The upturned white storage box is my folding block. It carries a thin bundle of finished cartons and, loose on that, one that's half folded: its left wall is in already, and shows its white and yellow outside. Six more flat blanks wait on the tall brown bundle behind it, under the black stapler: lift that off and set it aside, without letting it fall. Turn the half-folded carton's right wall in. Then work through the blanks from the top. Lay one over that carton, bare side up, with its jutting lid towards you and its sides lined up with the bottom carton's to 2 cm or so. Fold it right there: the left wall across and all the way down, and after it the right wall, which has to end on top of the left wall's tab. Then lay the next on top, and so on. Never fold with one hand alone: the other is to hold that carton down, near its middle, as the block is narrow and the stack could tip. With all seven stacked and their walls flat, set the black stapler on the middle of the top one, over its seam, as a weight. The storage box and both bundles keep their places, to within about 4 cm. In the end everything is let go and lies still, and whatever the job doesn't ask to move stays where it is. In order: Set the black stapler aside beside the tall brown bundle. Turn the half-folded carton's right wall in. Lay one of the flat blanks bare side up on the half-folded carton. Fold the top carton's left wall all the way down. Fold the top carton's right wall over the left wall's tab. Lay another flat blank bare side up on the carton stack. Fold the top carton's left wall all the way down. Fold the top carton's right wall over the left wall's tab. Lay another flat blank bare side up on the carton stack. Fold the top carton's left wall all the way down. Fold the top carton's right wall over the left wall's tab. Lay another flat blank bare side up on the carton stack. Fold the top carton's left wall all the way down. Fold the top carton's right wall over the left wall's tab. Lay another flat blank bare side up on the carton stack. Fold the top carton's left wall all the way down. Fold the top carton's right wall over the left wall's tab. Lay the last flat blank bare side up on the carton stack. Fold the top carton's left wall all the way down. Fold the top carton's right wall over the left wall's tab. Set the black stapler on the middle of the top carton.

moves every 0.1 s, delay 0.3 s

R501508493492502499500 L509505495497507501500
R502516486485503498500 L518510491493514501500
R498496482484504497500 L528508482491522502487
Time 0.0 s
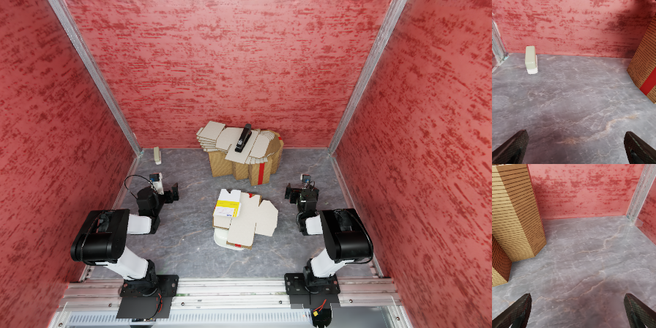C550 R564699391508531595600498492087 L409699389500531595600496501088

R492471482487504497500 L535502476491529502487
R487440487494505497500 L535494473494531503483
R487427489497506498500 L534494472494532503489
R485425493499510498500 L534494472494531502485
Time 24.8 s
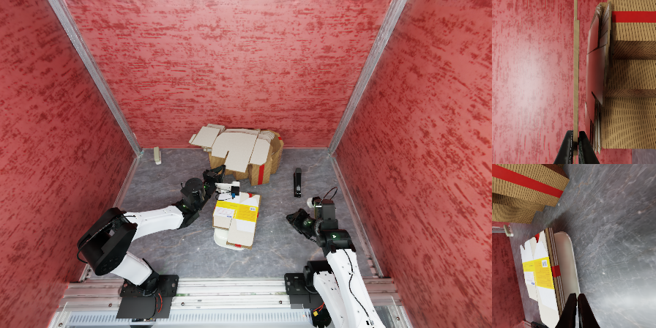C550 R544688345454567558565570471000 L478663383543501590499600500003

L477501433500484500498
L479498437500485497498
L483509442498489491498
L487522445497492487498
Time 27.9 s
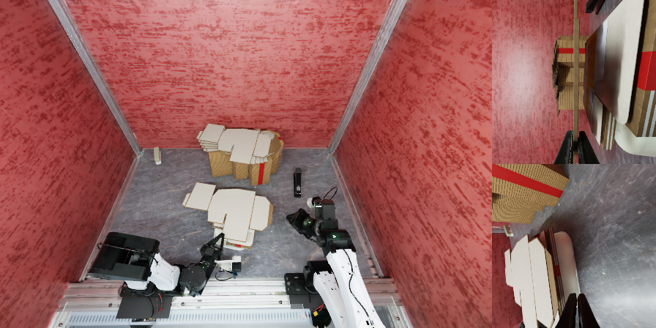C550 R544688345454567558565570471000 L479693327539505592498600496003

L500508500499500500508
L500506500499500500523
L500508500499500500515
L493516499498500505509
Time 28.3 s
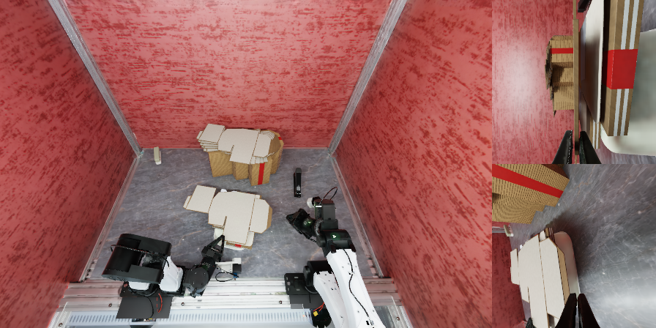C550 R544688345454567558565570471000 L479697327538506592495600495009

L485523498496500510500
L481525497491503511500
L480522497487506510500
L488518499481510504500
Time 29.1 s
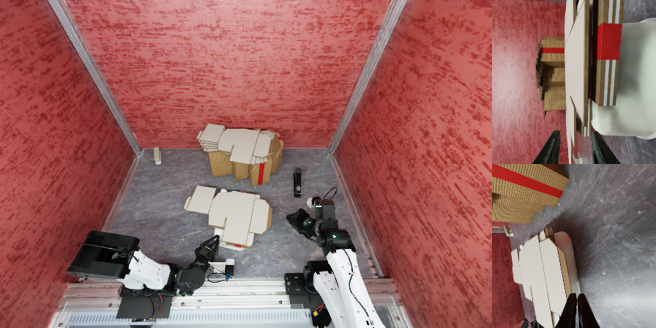C550 R544688345454567558565570471000 L474698326544517588496599483027

L505498500464520488500
L503492502468518486495
L501489503471517485500
L496494503475516487500
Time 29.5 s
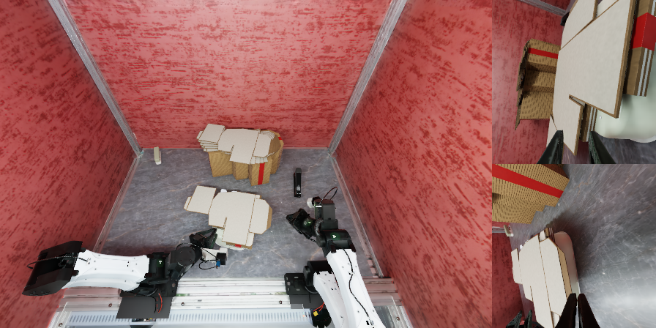C550 R544688345454567558565570471000 L471695332556531577507591458021

L493495503477514487500
L491495502479514487500
L490493501480514487500
L489492502481514486494
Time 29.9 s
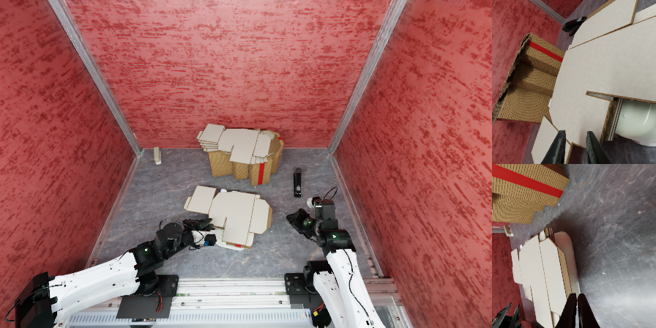C550 R544688345454567558565570471000 L466690339565536567520577439017

L488492502480514485494
L485496502477515485495
L481497502476515484500
L475496505473514481500
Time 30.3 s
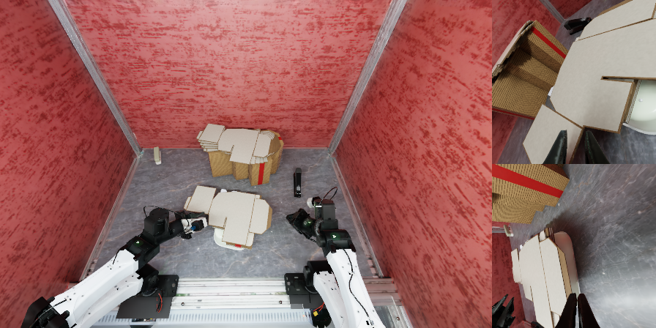C550 R544688345454567558565570471000 L458689346571538560527563427013

L471496507470512479500
R500499505501505500500 L467493514472510478500
R501497511501511501500 L465491519474507478500
R492495515503513501500 L465504527483504482490
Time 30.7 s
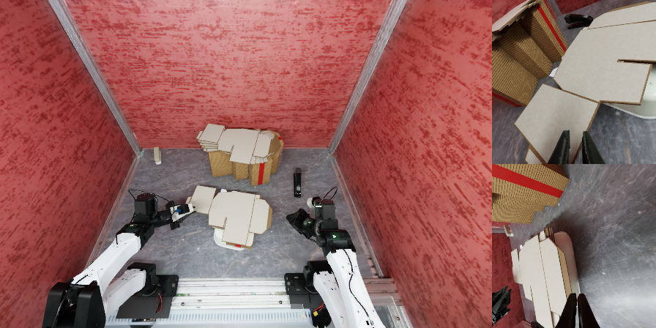C550 R544688345454567558565570471000 L447691353576542549533538414010

R484492518505514502500 L465519535490502486490
R472492519505512504500 L483536527495499490500
R466492520505513505500 L498543520498496492500
R455494520505512505500 L521525504499497493500
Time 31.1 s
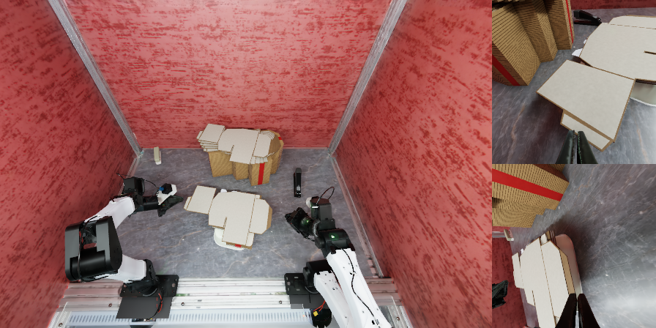C550 R541688346456567560564570469000 L432694366582542539537513408000

R445492519505510506500 L534509497496497492500
R432488518506507507500 L536499493496499493500
R423484518506505508500 L530493492497500494500
R435494514506503507500 L521494492497501496500
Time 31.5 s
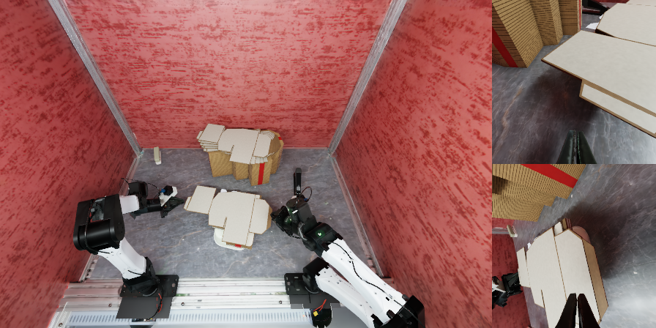C550 R526689347456567560565570470000 L432707370583541539540506409000

R452508510505501506500 L516498489496502496500
R482521504502502502500 L510500490495502497500
R500531499499502497500 L506500491496501497500
R519542486494502490500 L503499495497501497500
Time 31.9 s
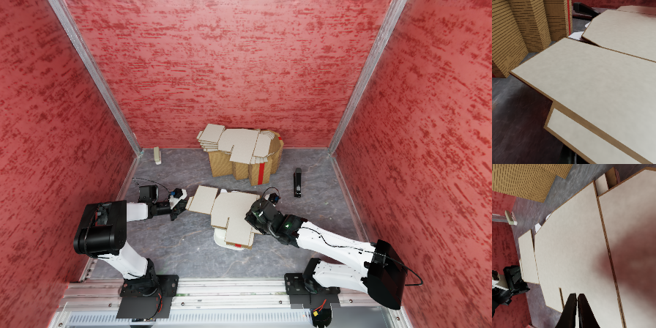C550 R502691348453568557566570472000 L441707367584539537539504408000

R530549476490501485500 L502498495497501497500
R525538480492501488500 L502498495497501497500
R524535482492501488500 L502499495497501497500
R523535483492501488500 L502499495497501497500
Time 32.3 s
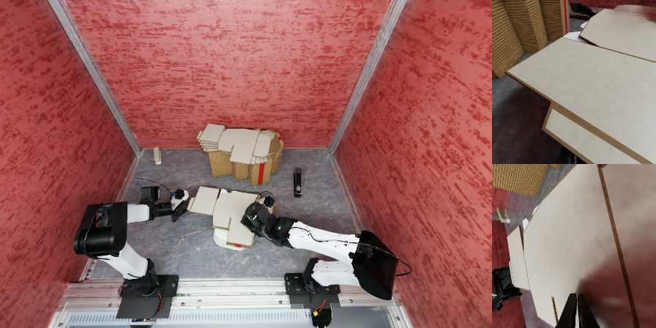C550 R500698348454569556567568471000 L443708366585539536538503408000

R523535483492501487500 L502499495497501497500
R523535483492501487500 L502499495497501498500
R523535483491501487500 L502499496
R522534483491501488500 L501499497
